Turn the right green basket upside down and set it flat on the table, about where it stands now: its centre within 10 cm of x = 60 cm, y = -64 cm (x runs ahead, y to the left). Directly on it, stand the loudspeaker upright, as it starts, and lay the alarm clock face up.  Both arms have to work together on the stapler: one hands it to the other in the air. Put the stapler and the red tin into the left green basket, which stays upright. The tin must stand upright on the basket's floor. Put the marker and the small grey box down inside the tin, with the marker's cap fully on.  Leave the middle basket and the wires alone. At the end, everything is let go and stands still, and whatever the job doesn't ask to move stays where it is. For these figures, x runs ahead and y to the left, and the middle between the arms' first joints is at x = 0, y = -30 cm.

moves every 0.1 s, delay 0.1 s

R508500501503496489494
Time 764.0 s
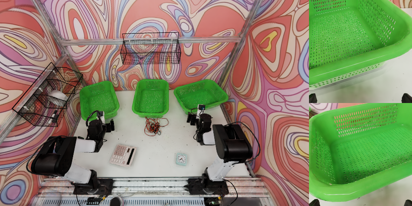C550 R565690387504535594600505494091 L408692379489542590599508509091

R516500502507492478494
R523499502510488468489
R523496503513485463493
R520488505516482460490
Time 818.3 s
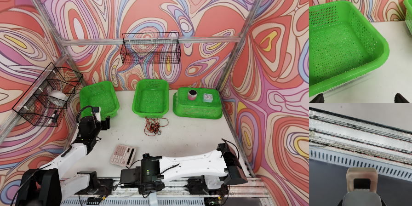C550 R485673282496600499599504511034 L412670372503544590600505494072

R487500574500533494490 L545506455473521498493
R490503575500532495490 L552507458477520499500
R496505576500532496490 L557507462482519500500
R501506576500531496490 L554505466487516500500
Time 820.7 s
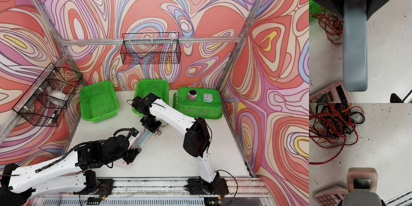C550 R489673346501600499574499433034 L468666322546572551574501433066

hold
hold
L505510510500499500500
L510520519
L517529526
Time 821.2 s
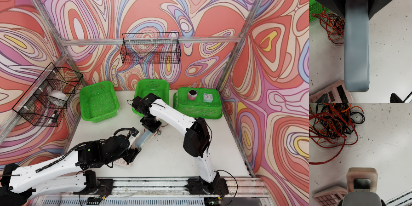C550 R489673346501600499574499433034 L469667325544573553576501435066

L522536525
L520524515501504498500
L516510507502504496500
L511499501502504495500
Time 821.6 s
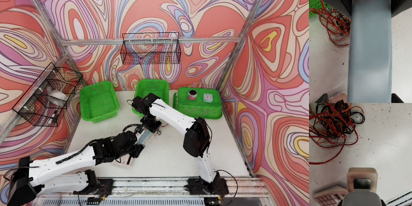C550 R489673346501600499574499433034 L472676331541574553577502436066

L508500499501504497500
L505503497500504498500
L504504497500503499500
L502504497
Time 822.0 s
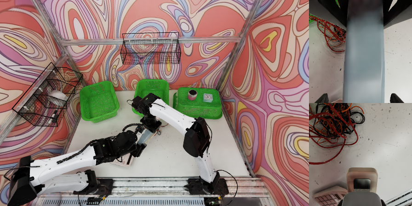C550 R489673346501600499574499433034 L474675331544572553576501435066

L501503498
L501501498500501500460
L501501499500501500460
L500500499500501500460
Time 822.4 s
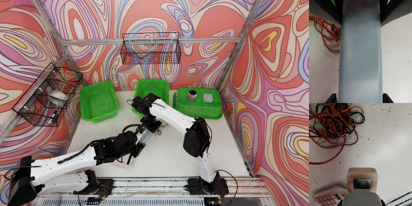C550 R489673346501600499574499433034 L474676331545572552575501434035

L499500500500500500467
L500500499500500500467
L499500499500500500467
hold
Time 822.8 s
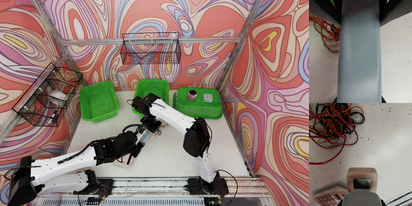C550 R489673346501600499574499433034 L474676331545572552575501434035

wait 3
R500500500500500500537
R500500500500500500537
R500500500500500500532
R502502500 L504492504
R502502499 L507488506503499496490
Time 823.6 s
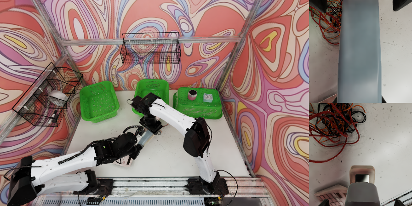C550 R488673346500600500574500433070 L472679329542576550575502434035

R502502499 L507487506503499496490
R502502499 L508487506503500496490
R509492508501500498500 L507488506503499496490
R517482517502500497500 L507489506503499496490
R531474522506495495496 L505492504502500497490
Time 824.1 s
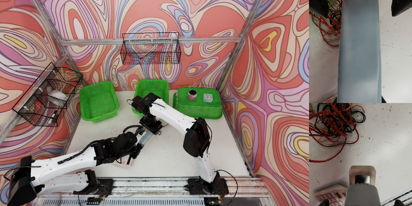C550 R489672346500600500575500433070 L473678330544574551575501434035

R543476524509490493500 L502496503
R558488512513480489488
R566490502518471489490
R568491499523465491485 L474491503500490501490
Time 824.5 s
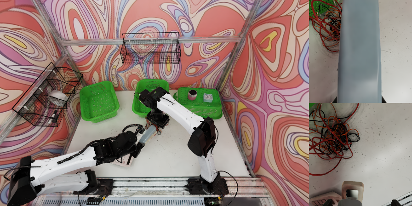C550 R505667348507600506583498444058 L474676330546572552575500434035

R563490505527462493490 L449481506500480501490
R558497510528463494486 L443481530500472501490
R554502511527464494491 L448486553500469502490
R549508509526467496490 L460502570498471504490
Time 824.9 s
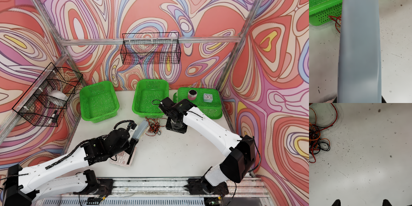C550 R526666342507596526596500472042 L464669336538570560585499447035

R544510508526470498495 L468513573496476505490
R540513505525472500493 L470512572497480502490
R536514504524473501495 L471504573500483500490
R533514502523473502492 L468499571502485498490
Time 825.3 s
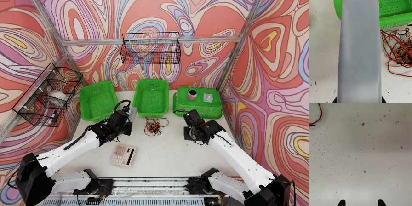C550 R547674337500589547600501498032 L451672364513574566598502479035

R532513501523472502495 L465499569502486498490
R515504506518476501500 L458501564501487499490
R497496511513479500500 L454503561500487499490
R484490515509482500500 L449504556500488499490
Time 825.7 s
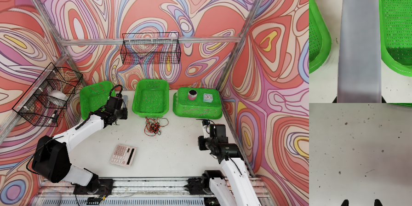C550 R559679333494582558600501510027 L440672385502573569600502496035

R488492513507490501500 L446505553500488499490
R492492511506494501500 L442506548500488499490
R494493511506496502500 L440506545499488499490
R496494509505498502500 L437506541499489499490
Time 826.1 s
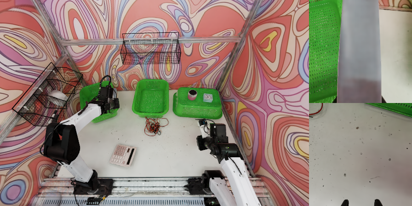C550 R557678335488580559598499521027 L421673404490572569599501513035

R497496506503499501500 L435506537499489499490
R499499503 L432510531498489499490
L431514526496489499490
L437526521495491499490
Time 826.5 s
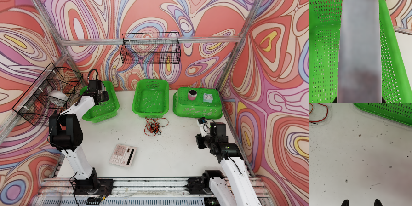C550 R556677337486577562597499523027 L394672420477569568595501531035

L443535516495493498490
R501501499 L460549511495497498490
L472556511496500498490
L483558513498502498490
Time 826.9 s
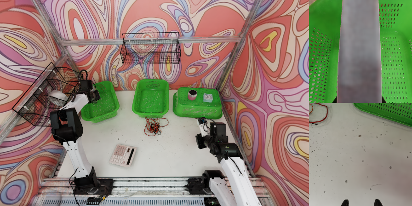C550 R556677337486577562597499523027 L376684425471572563592502540035

L488557515500503498490
L492549513501503498490
L493541509501503499490
L496532505
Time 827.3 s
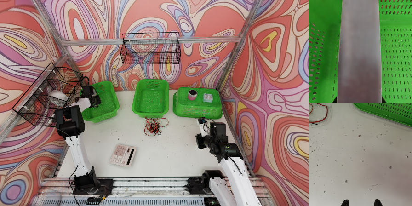C550 R556677337486577562597499523027 L373698429472573562592502539035

L499528502
L502523499
L503520496
L503519495498502498490
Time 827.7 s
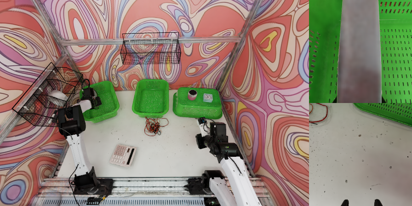C550 R556677337486577562597499523027 L372702431472571564592502539034

L503517494498501498490
L503518494497501497490
L503519493496501497490
L503517493496501497490
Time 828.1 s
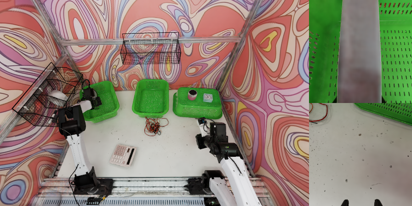C550 R556677337486577562597500523027 L372704431472571565592501538034

L502513494497501498490
L501507496
L500505496
L500505496
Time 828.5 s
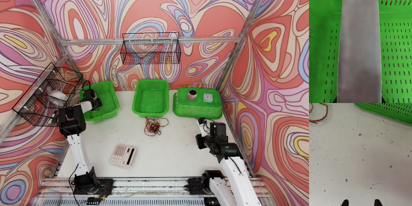C550 R556677337486577562597499523027 L373705431474571565593501537034

L500505496
L500504496
L500504496
L500504496
L500504496
L500504496
L500504496
L500504496
L500504496498500500520
L500504496498500500520
L500504496498500500518
hold
L503496503
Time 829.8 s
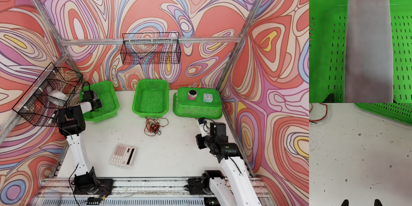C550 R556677337486577562597499523027 L372708429473573563593501538053

L504496504
L503496504
L503495504
L504480496
L507464489
L513450482
L518440478503502500500
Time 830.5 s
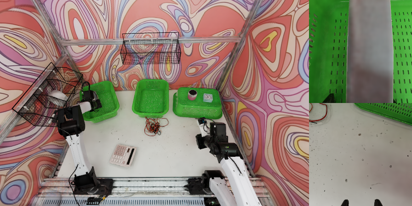C550 R556677337486578562597499523027 L372705426474574562593501538053

L532438470504506501493
L543444461504509501493
L553452454503512501489
L557452455504514501493
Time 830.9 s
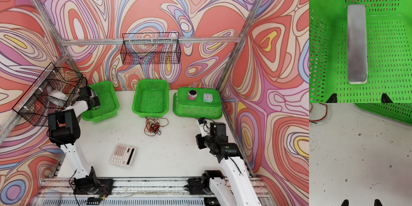C550 R556677337486578562597499523027 L381686416476571566594501533045

L556452456504515501490
L554453454503515500493
L548453450500515500493
L543455445498515500500
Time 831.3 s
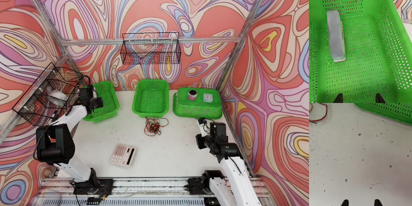C550 R556677337486578562597499523027 L399666400487566574599501517033

L536456440494515500500
L531460435490515499500
L525461432487516500500
L521457432486516500500
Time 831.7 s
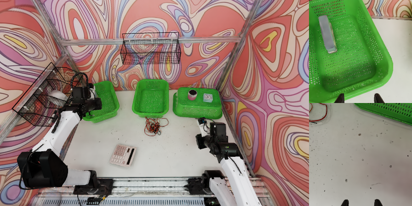C550 R556677337486578562597499523027 L407649383497568573600501503031

L506455431486515502500
L493457430485514504500
L473464435483512506500
L459469439483510508500
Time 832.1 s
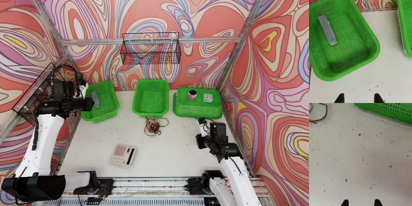C550 R556677337486577562597499523027 L404629366502573569599506492031

L453480452484506508500
L452491464485504506500
L452502479488499504500
L449504490492495503500
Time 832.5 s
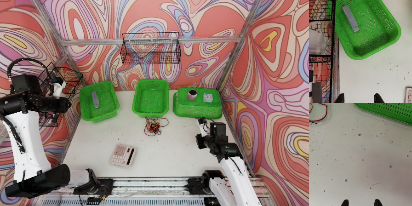C550 R556677337486577562597499523027 L383619355491579561599515495031

L447503497496492502500
L443498502499489503500
L462498504501493502500
L482499504
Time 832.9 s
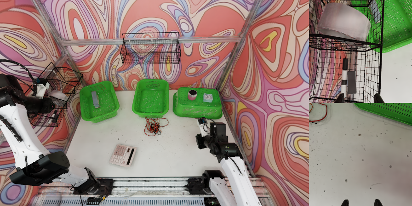C550 R556677337486577562597499523027 L368619354483580557598518505031

L496499503
L498498504
L498498504
L498498503
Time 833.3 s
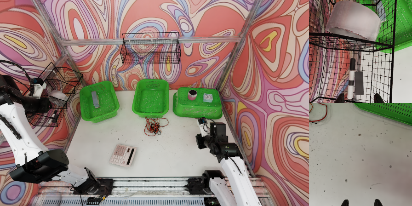C550 R556677337486577562597499523027 L365620354482581556598518506031

L499498503
L499498503
L499499502
hold
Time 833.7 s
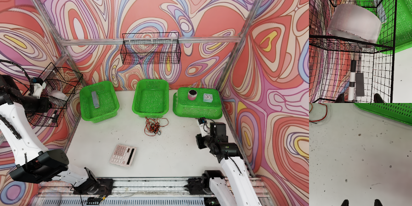C550 R556677337486577562597499523027 L365619355481580557598519506031

hold
hold
hold
L496510504493499501495
L492519508487499503495
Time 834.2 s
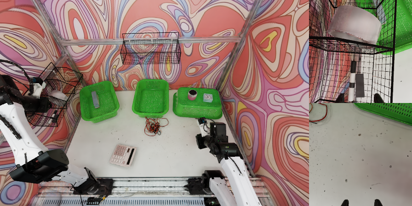C550 R556677337486577562597499523027 L365619355482580558598519506029

L488528509481498505494
L488535507477498505500
L487535504479498505495
L487533502484499504500
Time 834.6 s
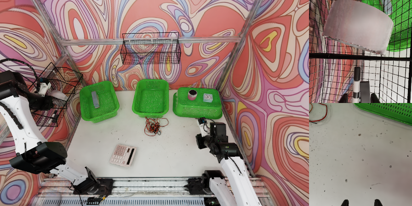C550 R556677337486577562597499523027 L361627361479586546598522503023

L491523498489499504500
L493522500496501501500
L492520504501502500500
L493520506504502499500
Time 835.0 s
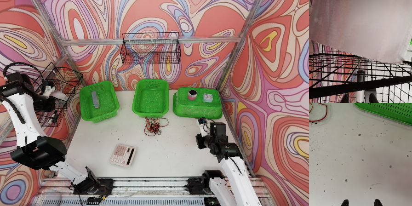C550 R556677337486577562597499523027 L358635362478590538597523501021

L495509504507502500500
L499497502507502501500
L502491500505502502500
L504492499503501502500
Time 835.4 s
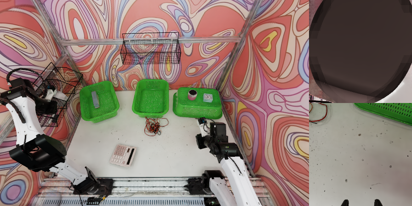C550 R556677337486577562597499523027 L356641364481589541598521500021

L504494497
L504499496
L504502496
L503506497
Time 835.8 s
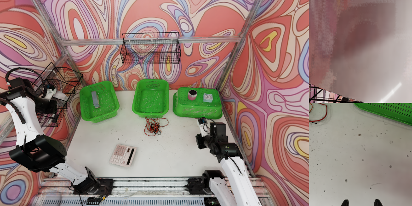C550 R556677337486577562597499523027 L356640364480588543598522500021

L502507498
L501507499
L502506499
L501505499
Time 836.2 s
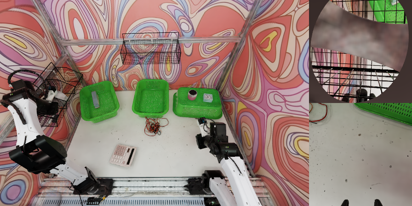C550 R556677337486577562597499523027 L356643365480588543598522500021

L502504497
L503503497
L503503496
L503503496
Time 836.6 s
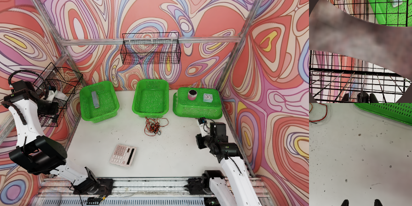C550 R556677337486577562597499523027 L355643365479587544597523501021

L503503496
L503503496
L503503496
L503503496
L503503496
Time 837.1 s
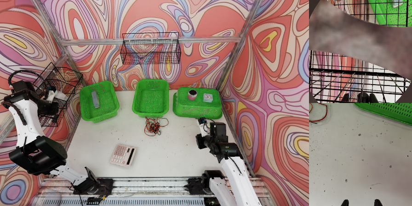C550 R556677337486577562597499523027 L355643365479587544597523501021

L503503496
L503503495
L503503495
L503503495
L503502496498500499495
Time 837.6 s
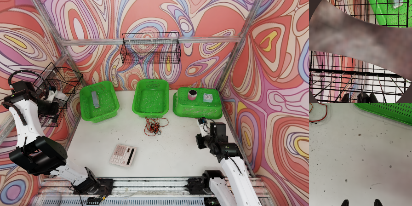C550 R556677337486577562597499523027 L355643365479587545597523501021

L502502496498500499495
L502502496498500499492
L502502496498500499493
L502502496498500499494
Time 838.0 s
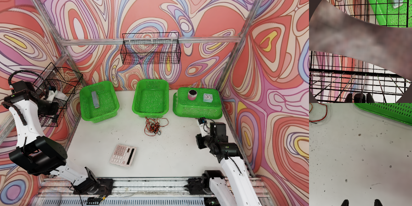C550 R556677337486577562597499523027 L355643365479587545597523501013

L502502497498500499495
L502502497498500499495
L502502497498500499495
L503491496499500499506
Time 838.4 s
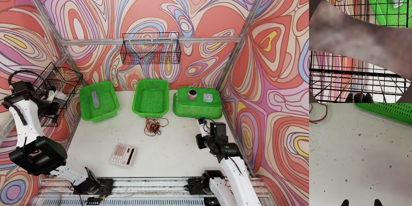C550 R556677337486577562597499523027 L355643365479587545597523501013

L504480497
L505464499
L500454506
L508456507503498501500
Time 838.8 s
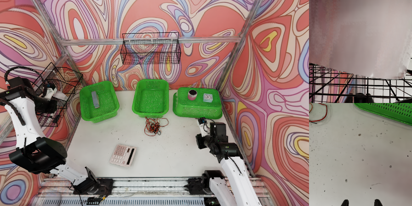C550 R556677337486577562597499523027 L359635364482588545598521498013

L517461507505498501500
L530467507508498500500
L536468508510497500500
L523479507509496500500
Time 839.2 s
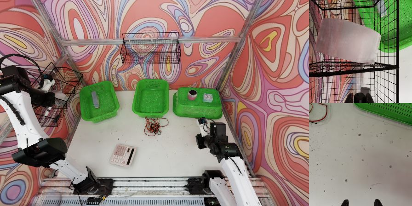C550 R556677337486577562597499523027 L366623364483586547598522497013

L509481507509495501500
L495483510510495502500
L490487516509496503500
L489488519509497503500
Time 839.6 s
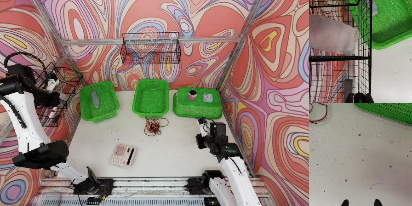C550 R556677337486577562597499523027 L373621361484587546598519497013

L489487519510497503500
L489488520509497503500
L490490519508498503500
L491491518507499503500
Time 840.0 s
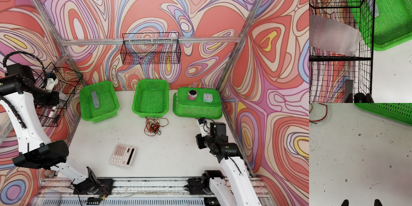C550 R556677337486577562597499523027 L373620362483586548598520500013

L493494514506500503500
L495495509504500503500
L497496505503500502500
hold
